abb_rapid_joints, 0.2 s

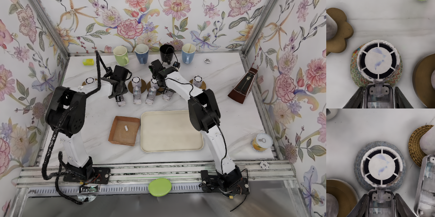R joints 36 141 122 -53 30 54, 490 -54 54, 51 -25 -82, -40 -91 3, 39. L joints -17 109 69 -22 -24 -39, 440 248 51, 52 27 -81, 47 -88 2, 39. Camera -137 -41 878, 50 3 -87, 7 -100 0
T_ROB_R: MoveAbsJ [36.3,140.7,121.9,-52.7,29.9,54.1], vmax, fine, tool0;
T_ROB_R: g_MoveTo 38.8;
T_ROB_L: MoveAbsJ [-17.0,109.3,69.0,-22.0,-23.6,-38.9], vmax, fine, tool0;
T_ROB_L: g_MoveTo 39.5;

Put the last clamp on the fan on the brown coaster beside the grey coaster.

T_ROB_R: MoveAbsJ [36.4,140.6,122.9,-53.9,29.9,54.2], vmax, fine, tool0;
T_ROB_R: g_MoveTo 39.7;
T_ROB_L: MoveAbsJ [-17.5,108.2,70.3,-24.4,-24.3,-39.1], vmax, fine, tool0;
T_ROB_L: g_MoveTo 36.0;
